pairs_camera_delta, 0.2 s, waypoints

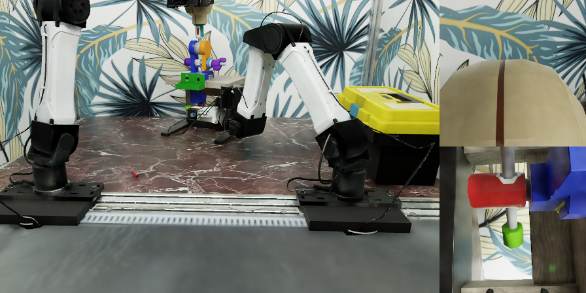R 6 -122 1150, -16 -30 94, 5 -95 -29, 30. L -65 -440 1068, 44 -11 89, 89 14 -43, 90. Camera 354, 0 -95 -32

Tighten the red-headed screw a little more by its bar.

R: position x=-16 y=+2 z=+0 rotation rx=+1.0 ry=-2.0 rz=-3.2 grip=-1 | L: position x=+0 y=+0 z=+0 grip=+1
